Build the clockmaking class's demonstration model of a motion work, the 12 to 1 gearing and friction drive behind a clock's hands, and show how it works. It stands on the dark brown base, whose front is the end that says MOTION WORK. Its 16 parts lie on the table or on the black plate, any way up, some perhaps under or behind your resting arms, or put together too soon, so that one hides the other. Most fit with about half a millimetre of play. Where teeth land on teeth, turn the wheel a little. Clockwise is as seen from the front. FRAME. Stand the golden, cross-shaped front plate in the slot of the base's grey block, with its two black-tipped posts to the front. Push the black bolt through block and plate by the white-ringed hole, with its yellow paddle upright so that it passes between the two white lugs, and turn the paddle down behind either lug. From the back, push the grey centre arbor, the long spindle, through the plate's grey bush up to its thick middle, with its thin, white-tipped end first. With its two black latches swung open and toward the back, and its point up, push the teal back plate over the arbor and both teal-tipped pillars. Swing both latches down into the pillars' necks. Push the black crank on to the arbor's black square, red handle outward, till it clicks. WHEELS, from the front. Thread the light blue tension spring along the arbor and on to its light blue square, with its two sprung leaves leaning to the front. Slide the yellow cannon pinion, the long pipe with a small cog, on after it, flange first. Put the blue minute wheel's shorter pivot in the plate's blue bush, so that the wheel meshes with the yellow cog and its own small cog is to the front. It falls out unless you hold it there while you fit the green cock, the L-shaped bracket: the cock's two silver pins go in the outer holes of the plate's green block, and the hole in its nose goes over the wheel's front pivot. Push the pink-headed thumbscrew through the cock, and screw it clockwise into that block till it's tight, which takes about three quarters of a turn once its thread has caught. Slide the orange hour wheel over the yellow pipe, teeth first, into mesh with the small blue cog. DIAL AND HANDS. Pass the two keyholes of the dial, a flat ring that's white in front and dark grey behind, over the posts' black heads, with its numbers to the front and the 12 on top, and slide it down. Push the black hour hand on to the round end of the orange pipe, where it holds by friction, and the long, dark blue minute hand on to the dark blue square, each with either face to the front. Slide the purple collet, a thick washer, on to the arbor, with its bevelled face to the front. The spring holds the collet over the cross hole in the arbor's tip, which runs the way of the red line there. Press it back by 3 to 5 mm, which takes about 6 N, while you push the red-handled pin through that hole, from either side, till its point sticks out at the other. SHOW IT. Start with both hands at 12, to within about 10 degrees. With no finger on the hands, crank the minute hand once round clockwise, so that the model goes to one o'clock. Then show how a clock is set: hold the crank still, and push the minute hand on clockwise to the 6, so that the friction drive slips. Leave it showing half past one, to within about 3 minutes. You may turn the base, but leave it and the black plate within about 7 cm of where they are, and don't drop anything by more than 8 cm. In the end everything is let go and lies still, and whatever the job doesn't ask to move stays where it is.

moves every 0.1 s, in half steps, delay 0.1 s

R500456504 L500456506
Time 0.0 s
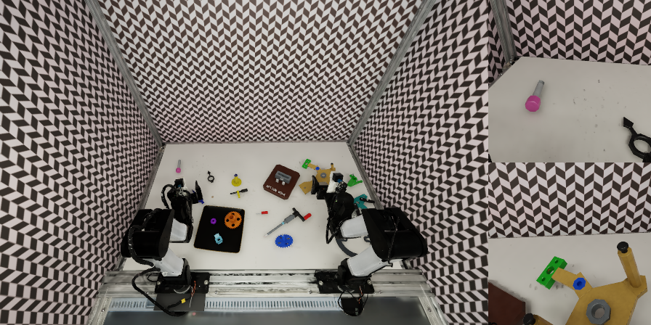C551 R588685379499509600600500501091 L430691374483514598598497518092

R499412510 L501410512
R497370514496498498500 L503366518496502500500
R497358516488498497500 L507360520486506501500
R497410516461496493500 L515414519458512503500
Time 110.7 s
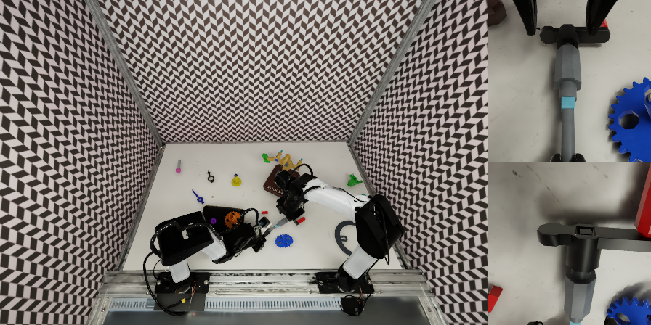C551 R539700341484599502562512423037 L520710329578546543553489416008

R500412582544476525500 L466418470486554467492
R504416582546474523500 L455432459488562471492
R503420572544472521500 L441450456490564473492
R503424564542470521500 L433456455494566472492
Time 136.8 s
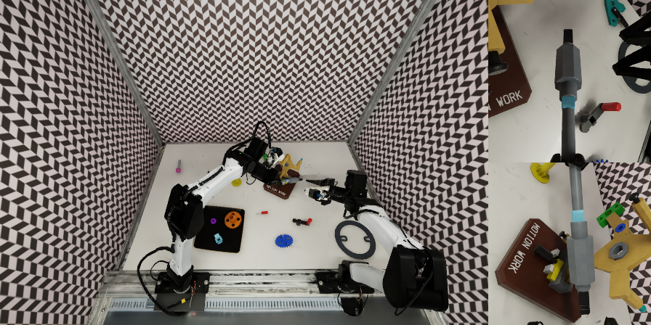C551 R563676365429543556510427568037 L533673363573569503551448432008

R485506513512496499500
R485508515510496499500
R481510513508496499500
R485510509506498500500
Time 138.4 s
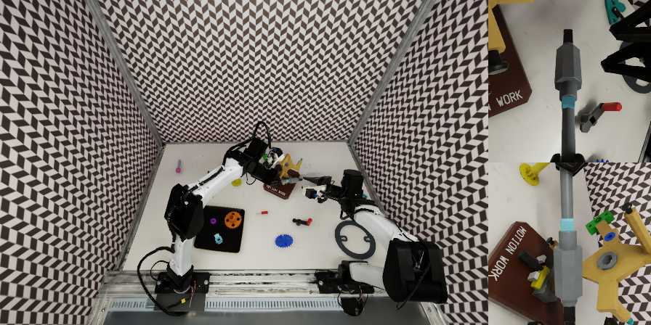C551 R560676368429538559509422562037 L533673363573568503551448432008

hold
R494502504
R491502511502500500500
R487504515
R487502517
R485502519
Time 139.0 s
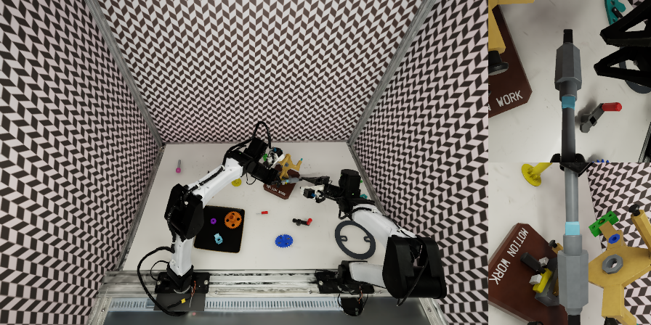C551 R558678369428539558508422562037 L533673363573568503551448432008

R485500519
R487500519
R487498519
R487496519
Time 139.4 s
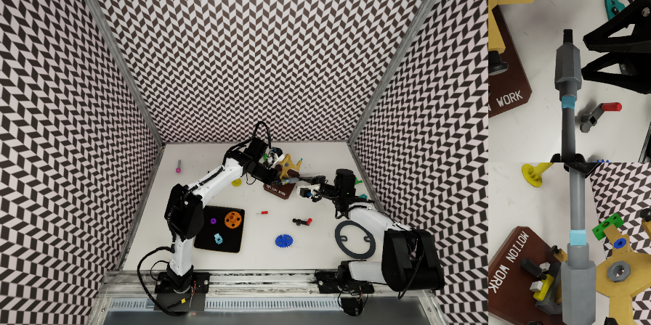C551 R556680371428539558508423563037 L533673363573568503551448432008

R487496519
R491492519
R491492517
R491492517504502500500
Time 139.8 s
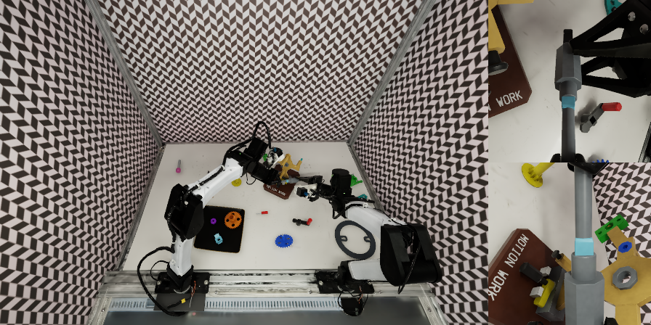C551 R554681372428539558508423563037 L533673363573568503551448432008

R489492515
R493490515
R497488512
R499486510
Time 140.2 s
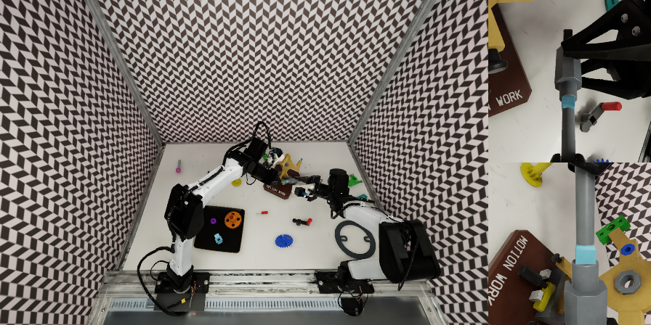C551 R552682373429540558508423563037 L533673363573569502551448432008

R501486510
R501486510
R501486510
R501486508
R500488506
R500494502
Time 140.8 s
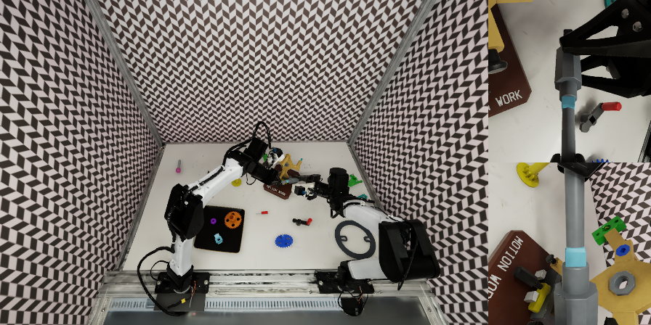C551 R552681374429539559508422562037 L533673363573568502551448432008

hold
hold
hold
R500500500500500500463
R500500500500500500463
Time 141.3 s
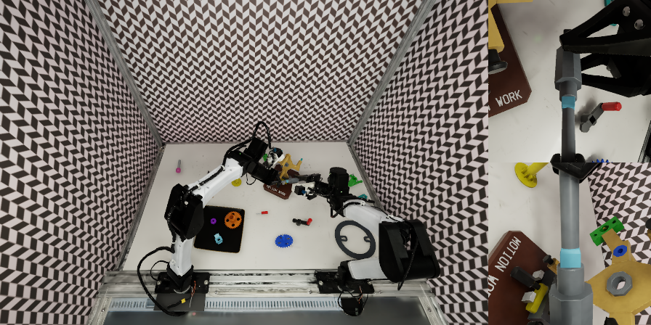C551 R552681374429539559508422562021 L533673363573568502551448432008

R500500500500500500480
R500500500500500500480
R500500500500500500480
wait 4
L500498500500500500517
L500498500500500500517
L500498500500500500514
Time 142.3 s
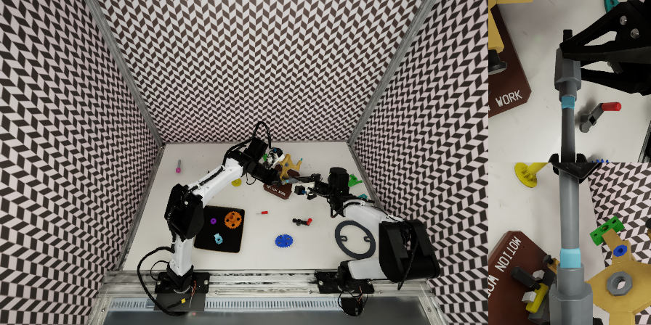C551 R552681374429539559508422562021 L533673363573568502551448431024

hold
hold
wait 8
L490492501494500504500
L480482503492502507500
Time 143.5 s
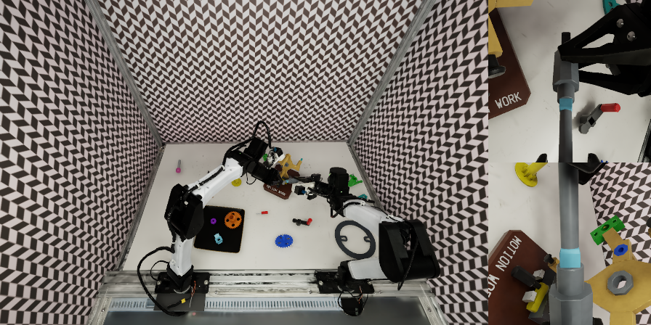C551 R552681374429539559508422562021 L533672363573568502551448431024

L482466529496500500500
L484470551496498494500
L486482563493496492500
L491504545492498495500
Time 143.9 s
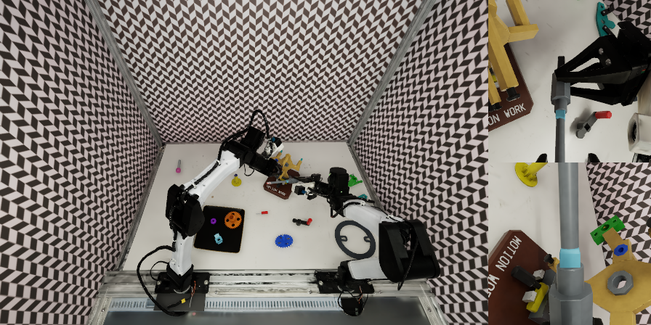C551 R552681374429539559508422562021 L531660371576564506549448430024

R500468498504506502490 L493516547491500489500
R502438498510514505490 L494524555493500480500
R504408496515522507490 L495522577494498472500
R504420498513520507490 L499520568496498476500
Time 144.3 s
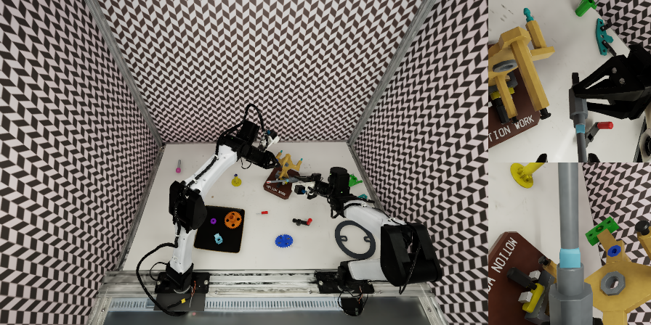C551 R552674374430535563511419558021 L529660378581559506546443432024

R505430520510514505490 L501518570500500474500
R507444546508510505490 L503514572502502470500
R506440560510506505490 L502512586505502464500
R508454550508506505490 L497512576504500470500
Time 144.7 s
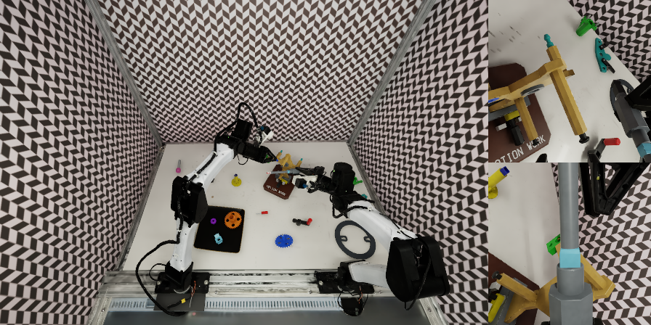C551 R551663378432528567515415551021 L528662389587548507539439432024

R508454554510502505490 L491518575506502470500
R508450562514498505490 L489518573508504467500
R509442576518496505490 L484520581509506463500
R508450560518496505490 L485522569506504472500
